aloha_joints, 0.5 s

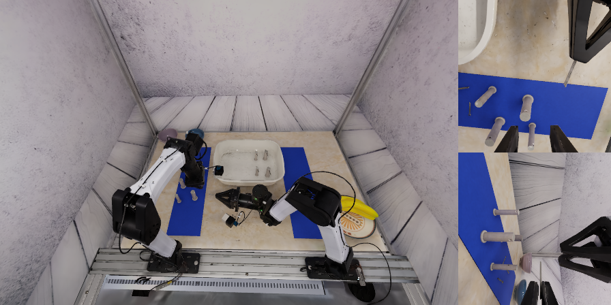R joints 54 120 44 74 -27 -89, 233 137 124, 18 98 -2, 2 2 100, 2. L joints -14 88 79 -76 7 69, 270 215 166, 6 -14 -99, -99 -12 -4, 27. Camera -157 50 862, 65 6 -76, 4 -100 -4
[-0.250, 1.532, 1.373, -1.325, 0.122, 1.206, 0.31, 0.941, 2.093, 0.775, 1.293, -0.470, -1.552, 0.02]

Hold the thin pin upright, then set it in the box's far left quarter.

[-0.079, 1.558, 1.273, -1.045, 0.252, 0.960, 0.39, 0.941, 2.093, 0.775, 1.293, -0.470, -1.552, 0.00]
